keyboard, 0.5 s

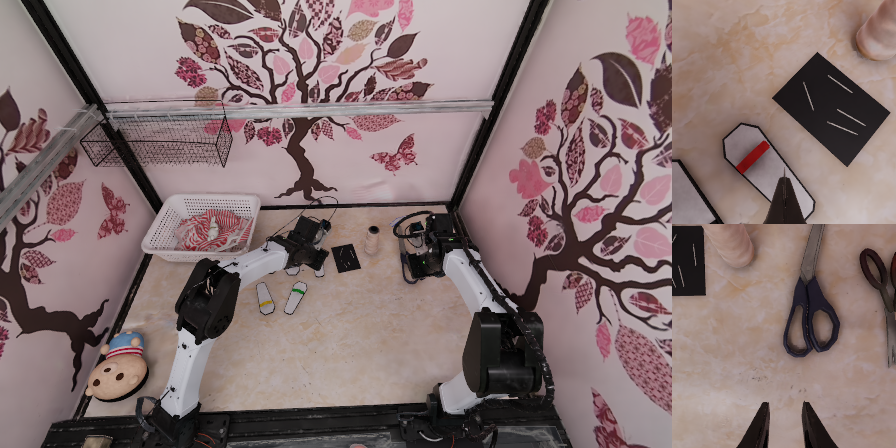R 233 756 494, -9 91 40, 97 0 23, 26. L -55 837 593, 33 81 48, 83 -1 -55, 0. Camera 894, 0 75 66, 100 0 0

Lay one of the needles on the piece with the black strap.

L> a53 f20 w3 k2 q17 j1
